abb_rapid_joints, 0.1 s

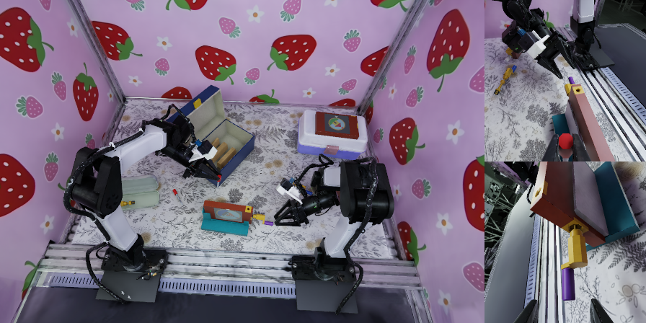R joints 0 98 38 -69 -61 -82, 135 -157 86, -31 87 -38, 70 -7 -71, 44. L joints -21 98 73 -65 68 85, 223 48 203, -35 -86 -37, -93 35 9, 11. Camera -194 -42 911, 56 1 -83, 4 -100 1
T_ROB_R: MoveAbsJ [0.2,98.4,38.0,-68.6,-60.8,-82.2], vmax, fine, tool0;
T_ROB_R: g_MoveTo 43.8;
T_ROB_L: MoveAbsJ [-21.3,98.0,72.8,-64.8,68.1,85.0], vmax, fine, tool0;
T_ROB_L: g_MoveTo 11.3;

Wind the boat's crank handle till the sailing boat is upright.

T_ROB_R: g_MoveTo 43.6;
T_ROB_L: MoveAbsJ [-23.2,99.9,75.2,-63.6,73.6,87.2], vmax, fine, tool0;
T_ROB_L: g_MoveTo 0.0;
